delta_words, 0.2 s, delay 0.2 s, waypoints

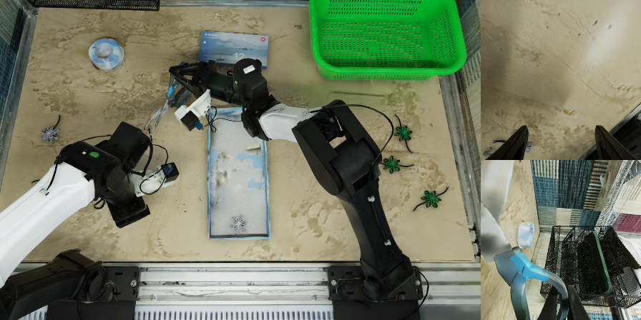R -136 740 449, -94 2 33, -4 -100 -5, 8. L -225 800 166, -1 100 -3, 44 -2 -90, 71. Camera 870, 1 95 31, 100 -1 0

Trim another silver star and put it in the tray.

R tipnear 1 close 8 L left 118 down 2 away 19 tipaway 2 ccw 57 open 1
